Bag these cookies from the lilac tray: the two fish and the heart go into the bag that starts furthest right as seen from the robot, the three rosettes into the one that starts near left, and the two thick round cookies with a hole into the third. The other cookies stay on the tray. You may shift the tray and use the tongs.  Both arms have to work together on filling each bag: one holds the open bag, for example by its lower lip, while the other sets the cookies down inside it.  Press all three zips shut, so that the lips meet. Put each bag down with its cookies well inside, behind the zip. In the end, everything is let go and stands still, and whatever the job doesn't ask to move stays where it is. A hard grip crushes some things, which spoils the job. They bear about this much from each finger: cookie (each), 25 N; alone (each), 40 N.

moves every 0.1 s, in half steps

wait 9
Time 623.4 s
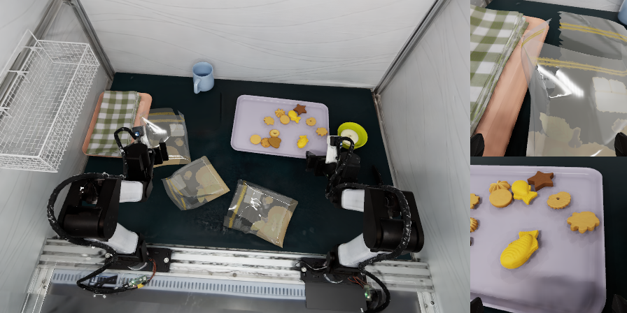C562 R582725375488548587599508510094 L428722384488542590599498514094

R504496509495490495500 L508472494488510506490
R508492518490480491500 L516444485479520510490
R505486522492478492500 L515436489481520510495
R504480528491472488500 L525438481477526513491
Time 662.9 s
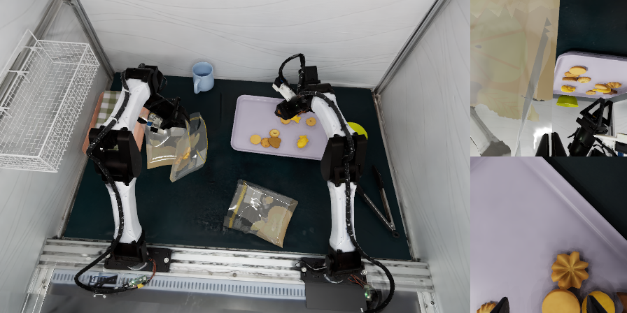C562 R550723421464585537575502566055 L471701384570571488507510599002

R533504526503512495500
R535506518501512494500
R533502518501510494500
R530496519503510495500
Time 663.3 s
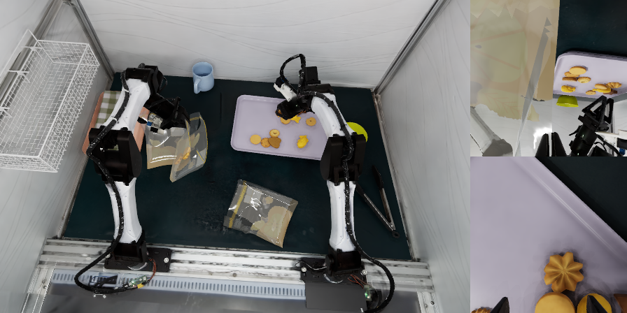C562 R552725423465586538577503564055 L471701384570571488507510599002

R527490516503508495500
R526490512503506495500
R524492512503506495500
R524494510501506494500
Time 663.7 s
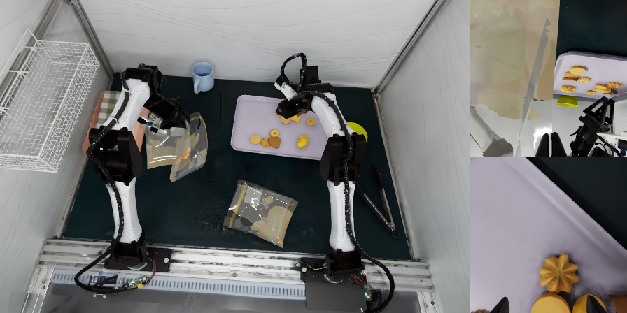C562 R553724424466585539578502563055 L471701384570571488507510599002

R523496509501506494500
R516498504
R507502497
R499504496
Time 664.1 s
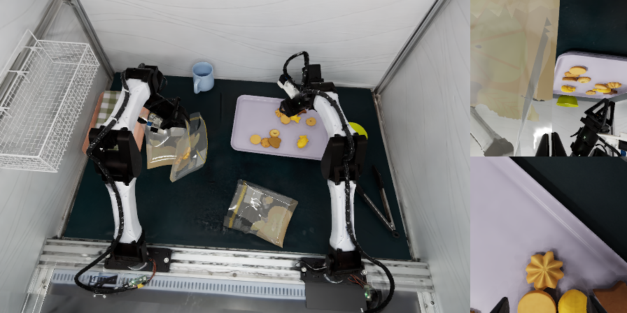C562 R555724426469586541579500561055 L471701384570571488507510599002

R497502495
R497500497
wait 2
R487516511 L504508501504498511499
R478530526 L510516500505498524499
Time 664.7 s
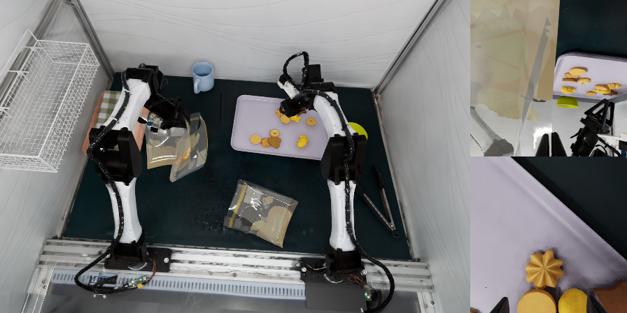C562 R555724426469586541580500560055 L471702384568572488508509599002

R472542533 L516522500509496533499
R469550530 L516528502510494539499
R473544510 L509534504509490541499
R481534502 L504538511509488543499
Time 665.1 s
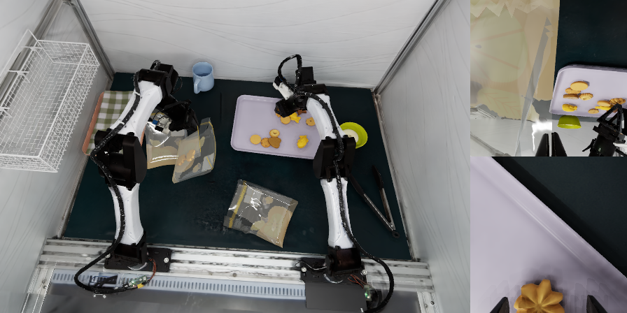C562 R552732431469586541580500560055 L475703382557582490508507599002

R491524494 L501540513509486543499
R496520499 L501540513511486543499
R500500500500500500500 L500500500500500500499
R500500500 L500500500500500500499
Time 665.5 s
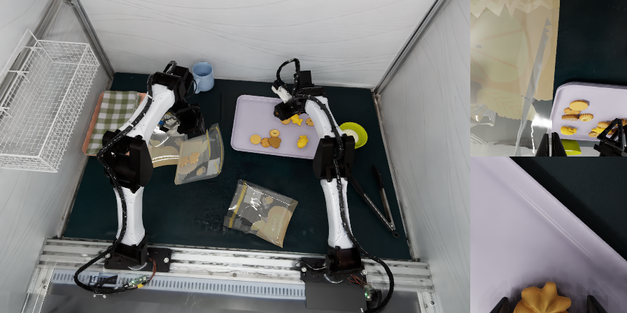C562 R552736430469587539580501560055 L479707382544590493506505600002

L495496503
L495500505
L495500505
L495502505
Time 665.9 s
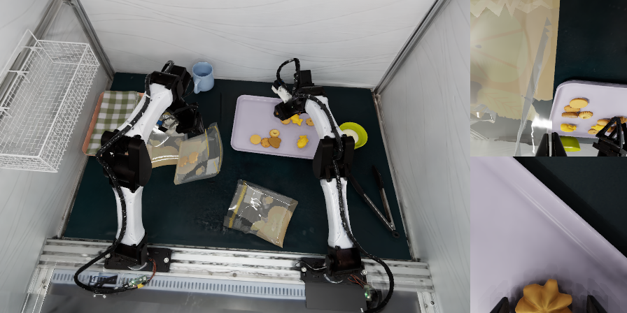C562 R552736429469587538580502560055 L478707382545589492506506600002

L495502505
L495502505
L497502505
R506476491502500500495 L497502503
